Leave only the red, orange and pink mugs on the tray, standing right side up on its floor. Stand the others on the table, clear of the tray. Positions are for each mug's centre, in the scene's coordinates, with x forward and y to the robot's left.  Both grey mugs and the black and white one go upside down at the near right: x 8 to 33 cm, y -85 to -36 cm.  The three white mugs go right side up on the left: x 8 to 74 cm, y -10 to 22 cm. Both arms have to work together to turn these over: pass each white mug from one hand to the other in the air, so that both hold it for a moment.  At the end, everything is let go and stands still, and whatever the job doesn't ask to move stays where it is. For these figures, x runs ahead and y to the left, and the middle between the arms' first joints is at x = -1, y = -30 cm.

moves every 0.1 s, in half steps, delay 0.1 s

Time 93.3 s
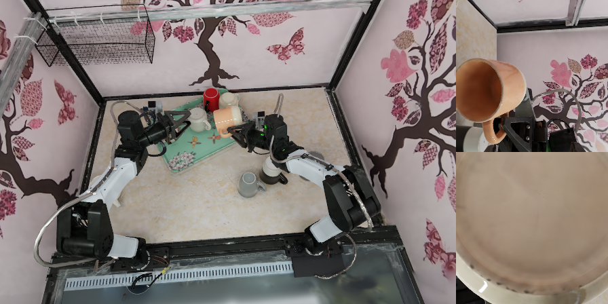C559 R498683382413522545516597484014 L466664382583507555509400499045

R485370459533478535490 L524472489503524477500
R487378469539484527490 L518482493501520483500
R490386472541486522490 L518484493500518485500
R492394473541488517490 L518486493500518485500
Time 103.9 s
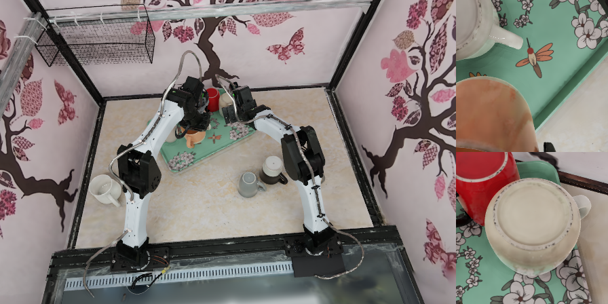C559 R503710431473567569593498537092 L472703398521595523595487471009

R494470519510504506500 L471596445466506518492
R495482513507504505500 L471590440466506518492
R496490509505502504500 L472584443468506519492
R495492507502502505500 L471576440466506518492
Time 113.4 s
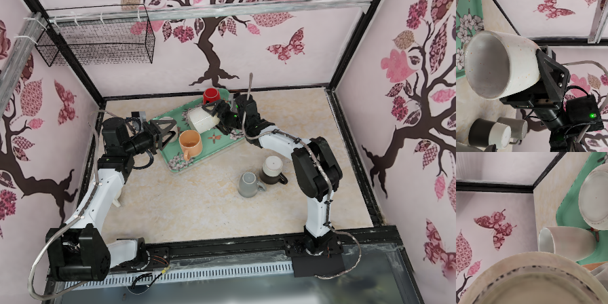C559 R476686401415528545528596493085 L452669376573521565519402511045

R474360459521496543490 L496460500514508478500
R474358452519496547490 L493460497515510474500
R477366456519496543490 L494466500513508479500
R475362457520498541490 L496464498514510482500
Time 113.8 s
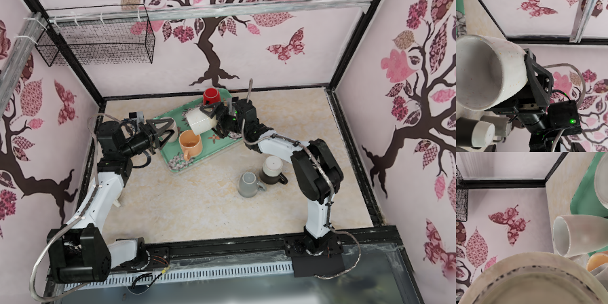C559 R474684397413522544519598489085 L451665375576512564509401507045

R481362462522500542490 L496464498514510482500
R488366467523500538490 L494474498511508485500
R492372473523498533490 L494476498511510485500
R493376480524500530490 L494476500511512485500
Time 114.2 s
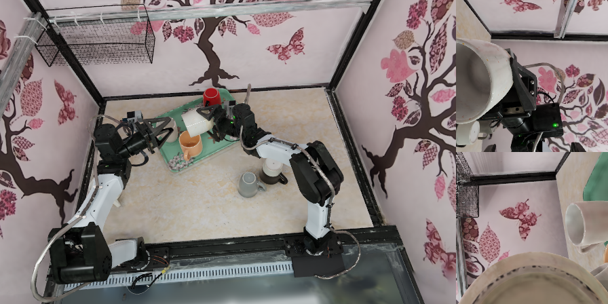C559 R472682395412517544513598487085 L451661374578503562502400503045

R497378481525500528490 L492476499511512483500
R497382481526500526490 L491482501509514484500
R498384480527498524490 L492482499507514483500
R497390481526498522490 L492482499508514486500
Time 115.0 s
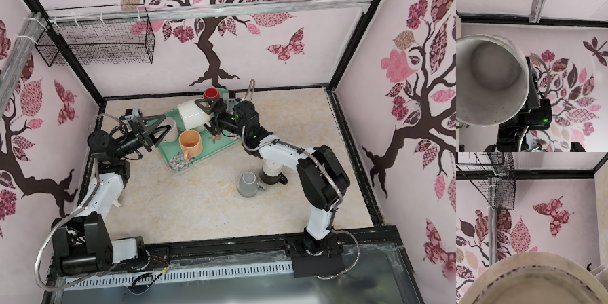C559 R472666392411502545501600499085 L450656372583491555490401499045

R498506504 L494510508
R498508504 L494512510
R498508504 L494510508
R498508504 L498506506
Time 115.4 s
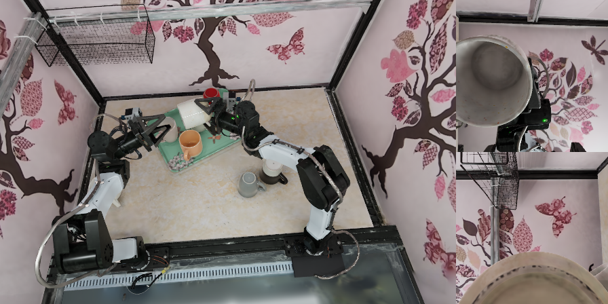C559 R472666392411501545501600499085 L449657373583491555489401499045

R498508504
R498508504
R498508504
R498506504
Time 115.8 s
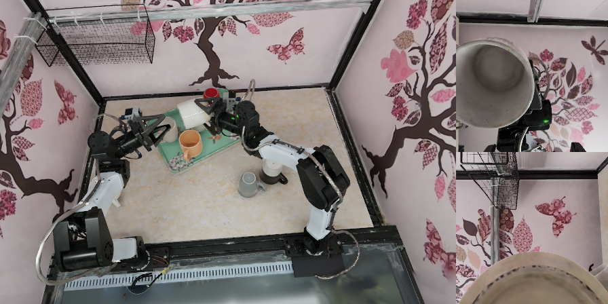C559 R472666392411501545501600499085 L449657373583490555489401498045

R498506504
R498506504 L508500516
R498506504 L517498531
R498506504 L533492551501500503500
L541478556506498502500
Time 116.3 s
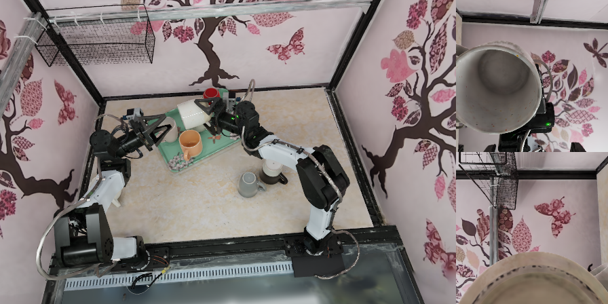C559 R471667393411502545502600499085 L452659377584492554489401501045

L534474547507496503500
R498496499 L531480539506494502500
R500496500 L529484534503494503500
R500496500 L530484532
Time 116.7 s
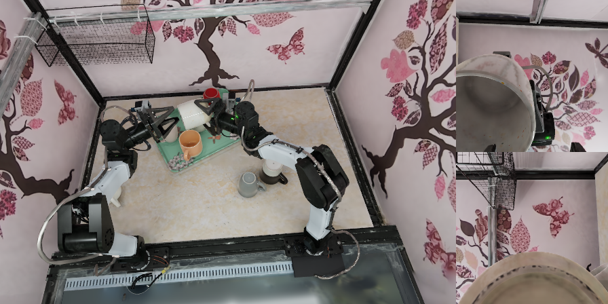C559 R471667393411502545502600499085 L456658382584491554490401500045

L526484526
L520486524504496502500
L519486521
L520484519
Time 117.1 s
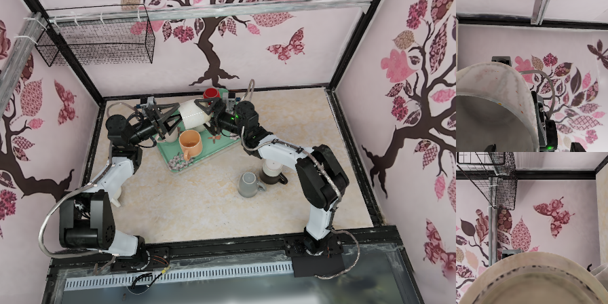C559 R471667393411502545502600499085 L460658385584492554490400501045

L519482517
L517482516504496502500
L517482516
L512484514
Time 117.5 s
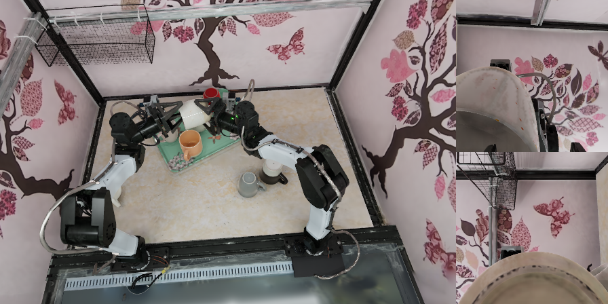C559 R471667393411502545502600499085 L462657386584492554490400501045

L509484510
L505486509
L506486507506498502500
L506484507506498502460
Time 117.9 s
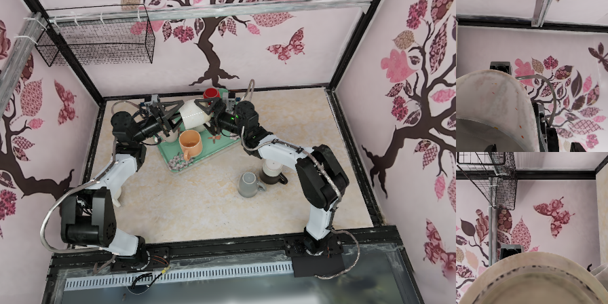C559 R471667393411502545502600499085 L462657387583492555490400501045

L506484507506498502460
L507486505504498502475
R501506498 L506486502499500497491
R501506498 L504488502498500495492
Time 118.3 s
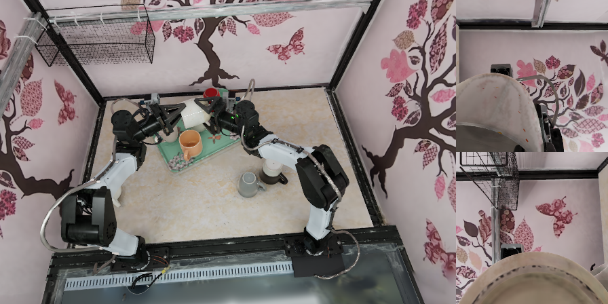C559 R471666393411501545500600498085 L463657387583493555493400498009

R501508498 L504488502498500495492
R499508497 L502488501
R499508497 L502490501
R499508497 L502490501
R499508497 L502490501
R499508497 L500490500
R497508497 L501490498
R497508497 L501490498
R497508497 L501490498
R497508497 L501492498
R497508497 L500492500
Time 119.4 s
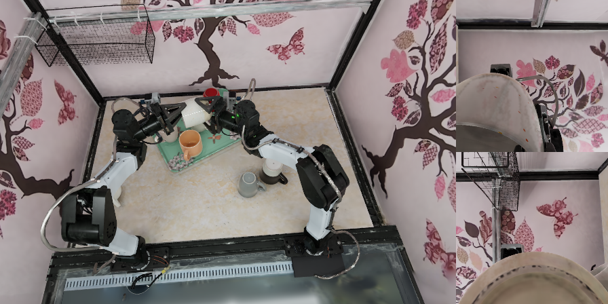C559 R472665393411501546500600499085 L463656388583492555493400497009

R497510497 L500494500
R497510497 L500494500
R497512497 L500496500
R497512497
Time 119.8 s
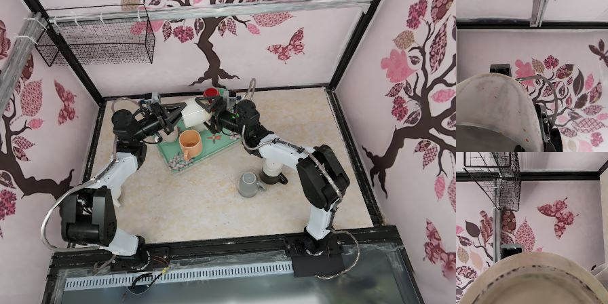C559 R472665393411500546500600499085 L463656387583492555492400497009

R497512497
R497514497
R496514498
R496514498499498497514
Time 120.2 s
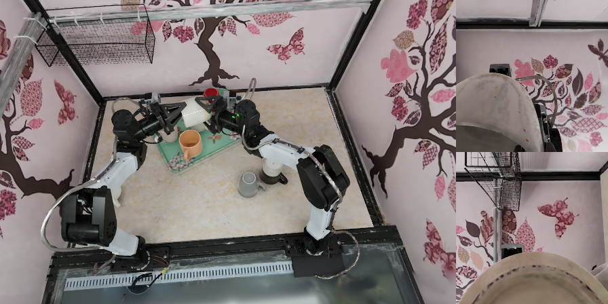C559 R472664393411500546500600499085 L463656387583491555492400497009

R496514498499498497509
R496514498499498497508
R502516505488502502500 L500506489514504513492
R508520512481504503500 L499506487523506518492
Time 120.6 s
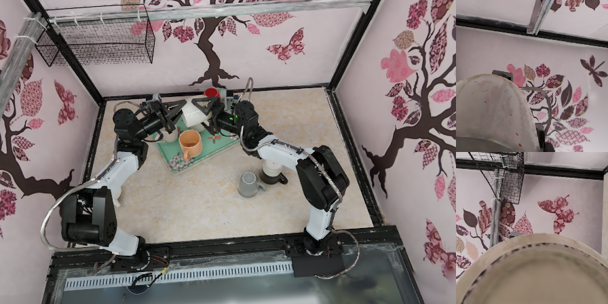C559 R470664391410499543503600508093 L463655389581491558483402509008

R507520509481504503500 L499506487525504519493
R528520501483502499500 L474508478525504519493
R550522490487500495500 L452512469525504519493
R557528494499496482500 L432522471519490527493
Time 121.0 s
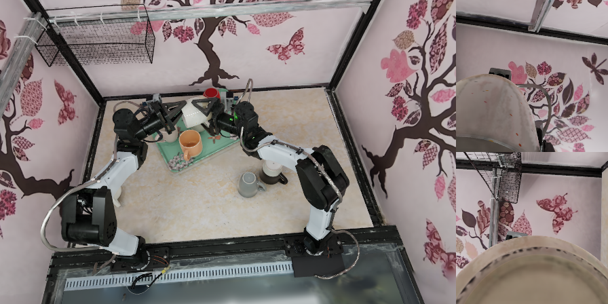C559 R470667389409501541503600504093 L462657388583493555485402510008

R562528508511494470500 L422522478518476536493
R542530513518488462500 L425524488518466545493
R520540504520480458500 L430542497513462551493
R504534502522474457500 L424572509503462555493
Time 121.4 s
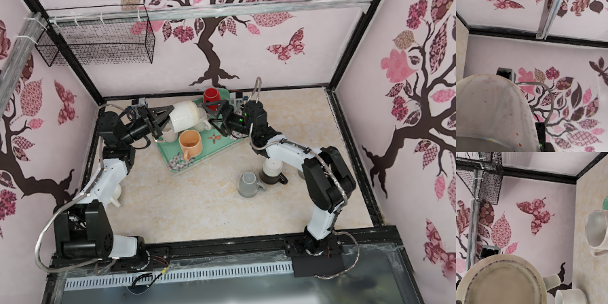C559 R479673393410514541521597513093 L450656383576502565497400506008

R499534508525474456500 L419588516494462560493
R500550515521476455500 L418590515491464563493
R502568516518476451500 L419574512494470567493
R503572514516476451489 L423556509495478569493
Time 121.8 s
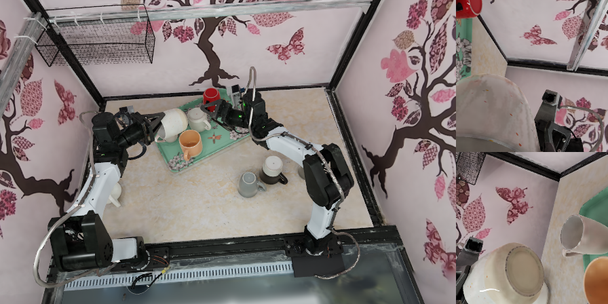C559 R479678397410527535538587531090 L439669385560526576515403521008

R503568514516476451489 L422546506494486571493
R504562512518476453487 L422548504491492572493
R504562512518478453492 L421558502487496573493
R507564514516480452488 L421572502479502571493
